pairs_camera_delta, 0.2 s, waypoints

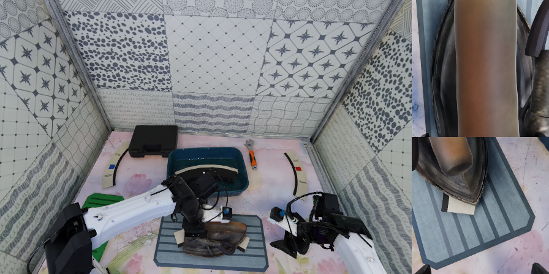R 236 322 669, -59 36 73, 40 -65 65, 79. L -11 301 689, 26 67 69, -3 72 -69, 75. Camera 820, 2 -69 -72

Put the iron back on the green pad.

R: position x=+0 y=+0 z=+0 rotation rx=-0.4 ry=+0.0 rz=-0.5 | L: position x=-3 y=+2 z=-2 rotation rx=-1.1 ry=-2.2 rz=+2.3 grip=+1
